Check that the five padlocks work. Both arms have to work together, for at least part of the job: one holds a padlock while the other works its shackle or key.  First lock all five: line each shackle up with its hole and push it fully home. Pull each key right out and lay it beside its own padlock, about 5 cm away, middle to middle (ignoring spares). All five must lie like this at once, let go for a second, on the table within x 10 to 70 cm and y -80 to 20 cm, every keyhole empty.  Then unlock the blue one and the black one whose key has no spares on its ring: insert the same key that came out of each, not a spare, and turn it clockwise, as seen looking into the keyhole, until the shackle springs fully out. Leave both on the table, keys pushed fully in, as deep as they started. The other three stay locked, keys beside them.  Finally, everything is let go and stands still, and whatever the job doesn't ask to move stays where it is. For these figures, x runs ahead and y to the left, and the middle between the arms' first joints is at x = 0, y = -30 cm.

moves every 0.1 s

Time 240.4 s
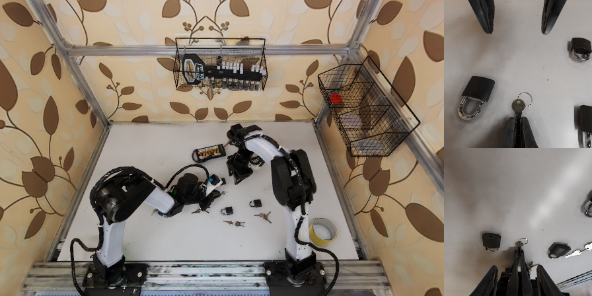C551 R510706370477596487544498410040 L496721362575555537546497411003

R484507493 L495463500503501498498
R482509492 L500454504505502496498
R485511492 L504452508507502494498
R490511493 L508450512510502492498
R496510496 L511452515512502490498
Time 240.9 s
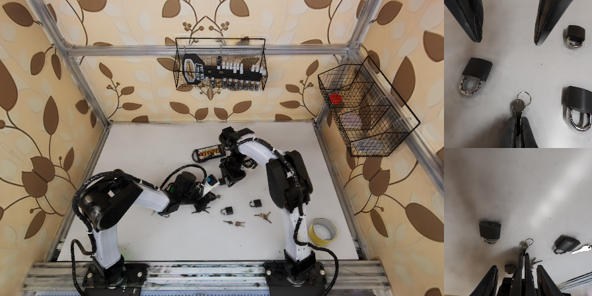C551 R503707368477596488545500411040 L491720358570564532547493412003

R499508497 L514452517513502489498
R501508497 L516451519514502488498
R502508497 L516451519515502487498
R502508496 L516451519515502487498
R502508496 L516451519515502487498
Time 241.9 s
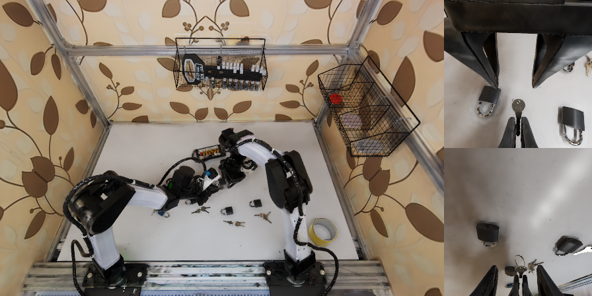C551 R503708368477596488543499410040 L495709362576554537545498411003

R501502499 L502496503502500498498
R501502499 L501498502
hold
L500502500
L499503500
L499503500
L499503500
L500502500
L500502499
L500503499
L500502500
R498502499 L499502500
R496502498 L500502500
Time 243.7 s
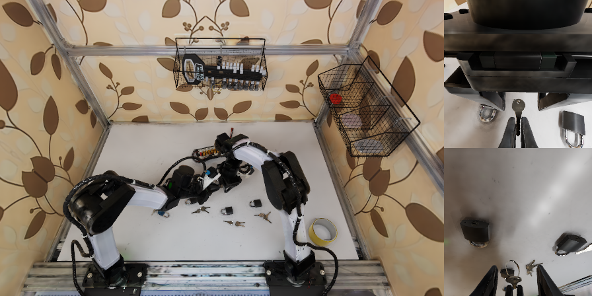C551 R499711364478596486542497409040 L495708363577552538545499411003

R494497502502503501500 L500502500
R497496503502503501500 L500502500
R498495503
R498495503
R498495503
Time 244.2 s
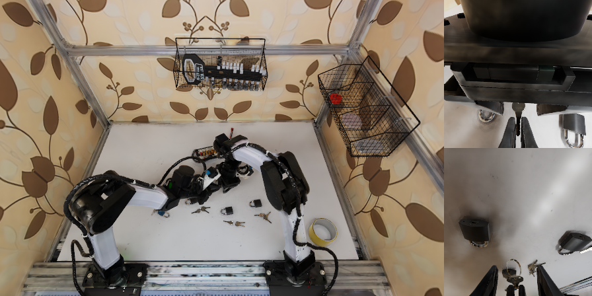C551 R498712364477596487540497408040 L495708363577552538545499411003

R499495502502500501460
R499495502502500501460
R499495501501500500482
R500495501501500500486
R499495500501500500486
R499495500501500501486
R499495500
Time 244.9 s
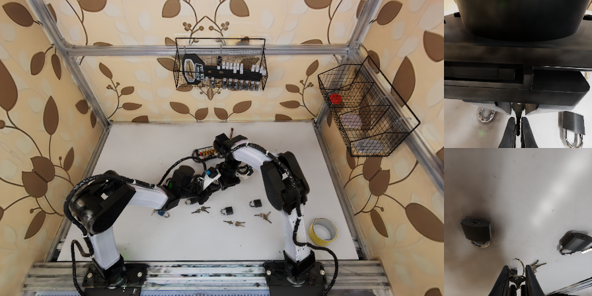C551 R498712364477597488540498408015 L495708363577552538545499411003

R499496500
R499496500
R499497500 L498502499
R499498500 L498502499
R498498500 L498502499
R498498500 L498503499
R498498499 L498503499
R498498499 L498503499
R498498500 L498503499
R498498499 L498503499
R498499499 L498503499
R498499499 L498503499
R498499499 L498503499
R498499499 L498503499499500501518
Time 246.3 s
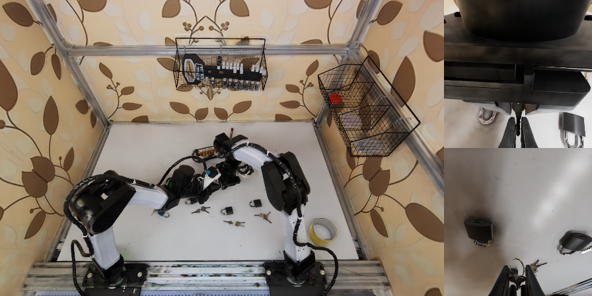C551 R499711365477597489539499408015 L496707363577551538545499411003

R498499499 L498503498499500501518
L499502499500500500513
R503505501 L502497500
R506510502499500496490 L504493501502502498500
R506510502499501496490 L504493501502502498500
R506510502499501496490 L504493501502502498500
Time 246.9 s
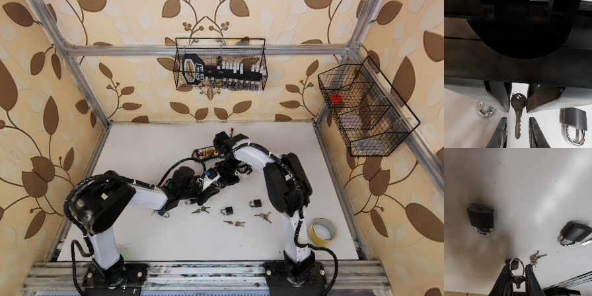C551 R497708364473596489540501408015 L494710362575554538546498411020

R506510502499501496490 L504493501502502498500
R506509502499500497490 L500492500502501498500
R504506501 L496492499502501498500
R508502503 L496495505502504498534
R513500506 L497498511502508498534
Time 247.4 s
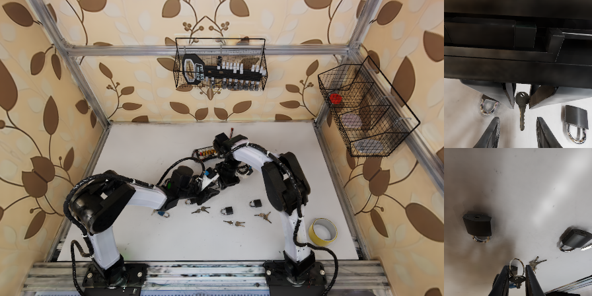C551 R498710364476596488540499408015 L493710363575554538546497411035

R520500510500501500490 L504502522502513498518
R523500513500502500490 L512508530502517499500
R523499518500504499490 L517513531501520500500
R522499522500506499490 L516516527500521501500
R520498527500508500490 L514519514499517501500
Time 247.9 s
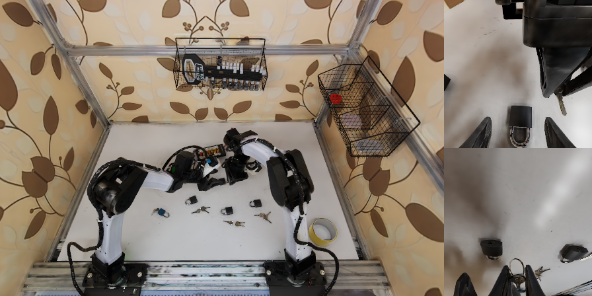C551 R507711371476597490532498405015 L496713379582550527532499405053

R520496530501509501490 L513521501498513501500
R519495528501509500490 L509525491497509502500
R517496526501509500490 L506525491498507501500
R510496516500506500490 L505518494499505501500
R504497509500504500490 L505511496500504500500
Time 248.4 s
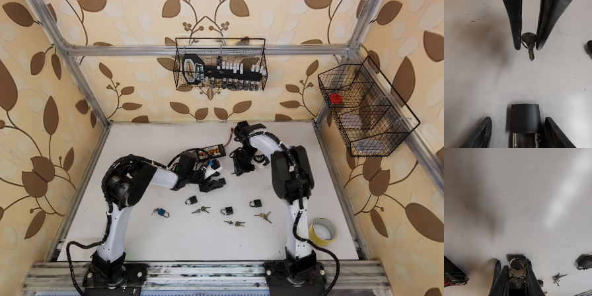C551 R515711382476597494522499403015 L498721379583552520525497403053

R500496503 L505504497501503499500
R499496502 L504504496
R498496502 L504504496
R498496503 L504504495
R498497502 L503504495
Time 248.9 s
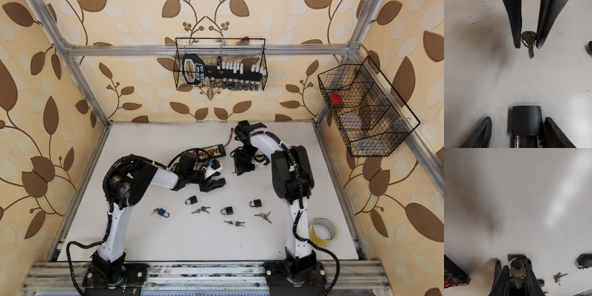C551 R515710382476597494521499402015 L498721380583551521525498403053

R499498501 L503504495
L503504495499503500460
L502504496499502501460
L502504496499501501466
L501504497498501501470
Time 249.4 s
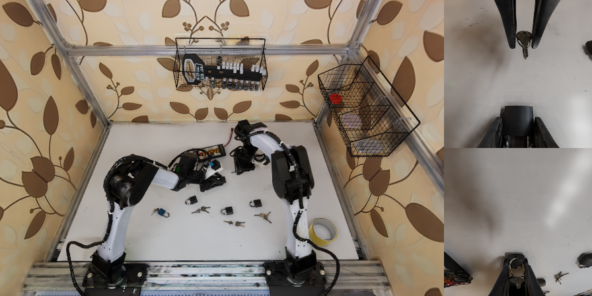C551 R515710382476597494520499402015 L499721379584550520523499403031

L500504497498501501470
L499503498498500501470
L498497498
L497489498
L497476498
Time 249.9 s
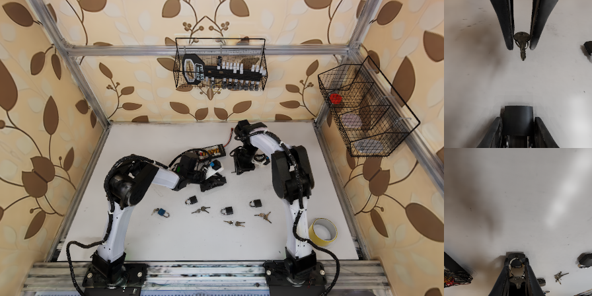C551 R515710382476597494520499402015 L499721379584551518522498403031

L496464498
L498456500
L502449504503499499490
L508454508505499497490
L512463509506499497490
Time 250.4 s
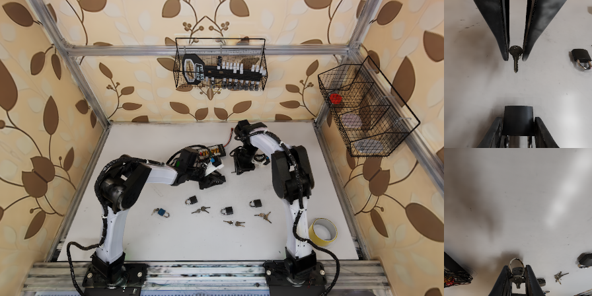C551 R515710382476597494520499402015 L499715377582555515522493403031

L512472509506499497490
L510476509505498497490
L506477511505497497490
L504479512505497497490
L502480511505497497490
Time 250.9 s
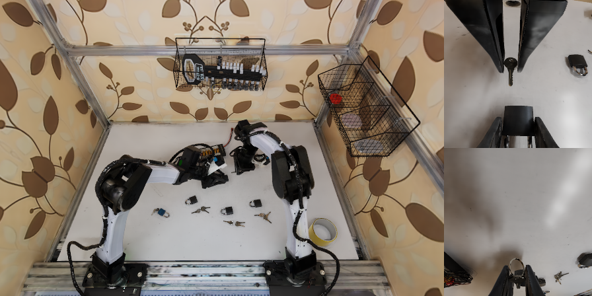C551 R515710382476597494520499402015 L501713377583555514520494402031

L502480511505497497490
L502480511505497497490
L502480511505497497490
L502481510504497497490
L502482508504498497490
L501484506504499497490
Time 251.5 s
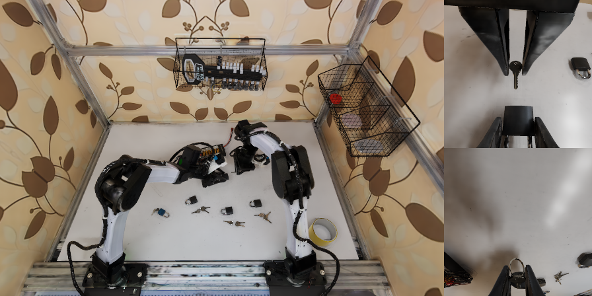C551 R515710382476597494520499402015 L502712378582554516522495403031

L502486505504499497490
L502490504503500498490
L501496502
hold
L499502499
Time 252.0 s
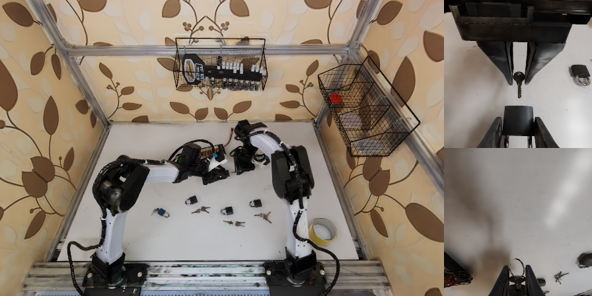C551 R515710382476597494520499402015 L502708379584552518523498403031

L500502499
L500502498
L500502499
L499502499
L499502499
L500502499
L500502499
L500502499
R498500500
R497500500500502500490
R495500500500503500490 L499502499
R494500500500504501490
R496500501500503501490
R498500502 L500501499
R499499502
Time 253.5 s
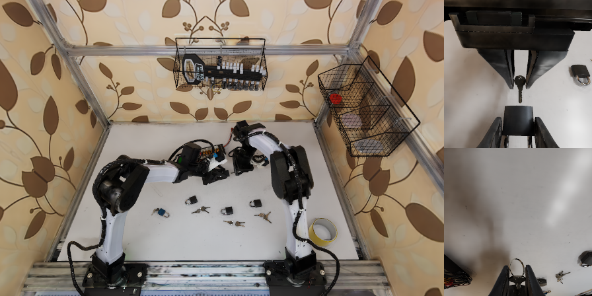C551 R514711382476597494518498402015 L502708379584552518523498403031

R499499502
R499499502
R499499502 L500502499
R499499501
hold
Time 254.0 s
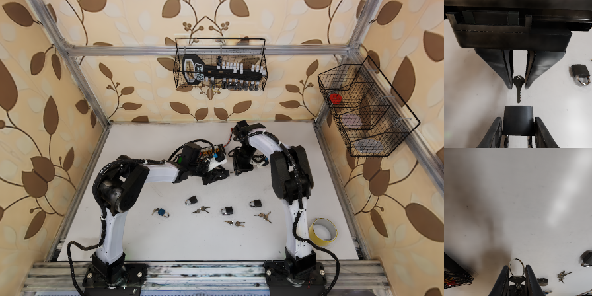C551 R513711382475597494517499402015 L502708379584552518522498403031

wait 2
R498498500
R497498500
R496498500
R495498500
R495499500
R495500500
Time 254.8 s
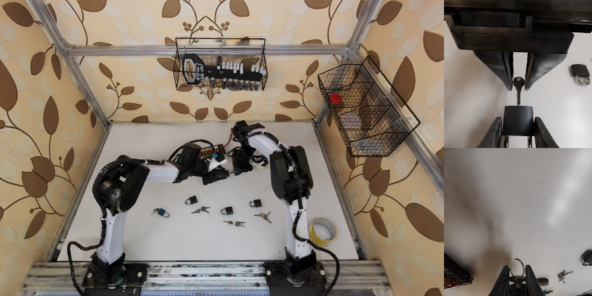C551 R513711382475597494517499401015 L502708379584552518522498403031

R495501501
R495501501
R495500500
R496499500
R496499500
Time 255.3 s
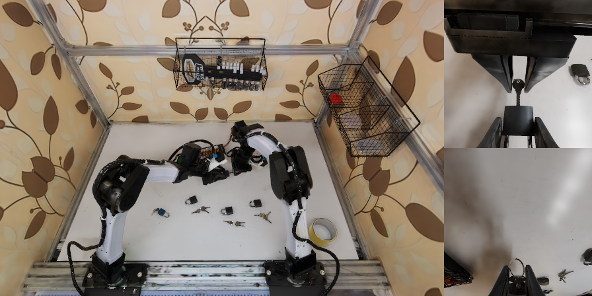C551 R512711382475597495517499401015 L502708379584552518522498403031

R496498501
R496497501
R496496501
R495497501
R494498501
R494499501
R494499501
R496499501
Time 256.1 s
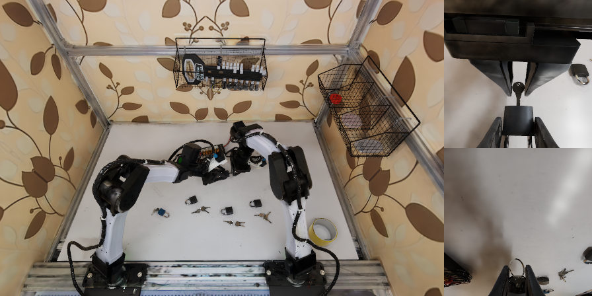C551 R511711381475597494517499401015 L502708379584552518522497403031

R496499502
R497499502
R497499502
R497499502
R497500502
R498500502
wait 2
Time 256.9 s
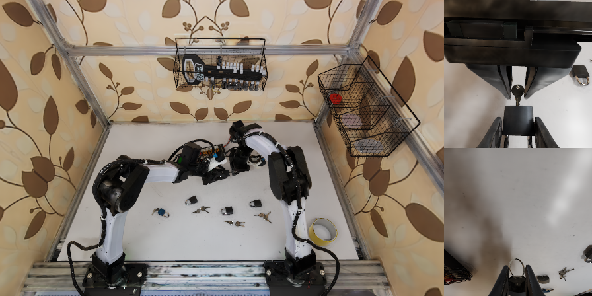C551 R510710381475597495517499402015 L503708379584551518522498402031

hold
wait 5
R497501499
R494501499500500501490
R490501498
R487501497500501503490
